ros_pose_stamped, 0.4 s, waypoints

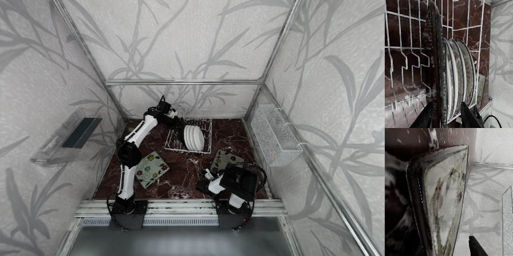R 197 -267 40, 80 -49 -34, 32 -14 94, 39. L 464 16 214, 21 -65 -73, -7 -76 65, 32. Camera -127 -72 905, 64 1 -77, 0 -100 -1
right_pose: {position: {x: 0.1970, y: -0.2670, z: 0.0402}, orientation: {x: 0.705, y: 0.417, z: 0.268, w: 0.508}}
right_gripper: {position: 0.0392}
left_pose: {position: {x: 0.4641, y: 0.0159, z: 0.2138}, orientation: {x: 0.931, y: 0.005, z: 0.113, w: 0.347}}
left_gripper: {position: 0.0319}

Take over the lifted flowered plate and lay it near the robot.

right_pose: {position: {x: 0.1822, y: -0.2620, z: 0.0313}, orientation: {x: 0.722, y: 0.422, z: 0.250, w: 0.488}}
right_gripper: {position: 0.0405}
left_pose: {position: {x: 0.4749, y: 0.0130, z: 0.2017}, orientation: {x: 0.933, y: 0.014, z: 0.121, w: 0.340}}
left_gripper: {position: 0.0324}
